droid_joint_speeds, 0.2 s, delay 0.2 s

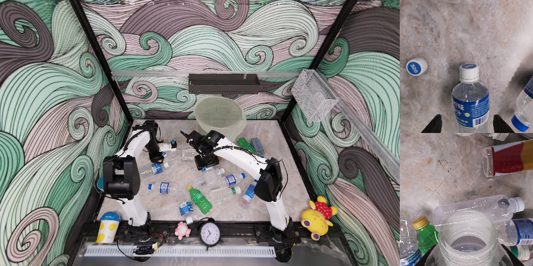R joints 52 122 118 -81 4 32, 275 25 153, 12 3 -99, 33 -94 1, 61. L joints 0 103 84 -68 8 70, 341 275 115, 4 -13 -99, -95 -33 1, 53. Camera -129 54 890, 65 0 -76, 0 -100 0

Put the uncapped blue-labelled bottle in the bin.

[0.00, -0.01, -0.01, 0.01, 0.00, 0.00, 0.78, 0.00, 0.00, 0.00, 0.00, 0.00, 0.00, 0.43]
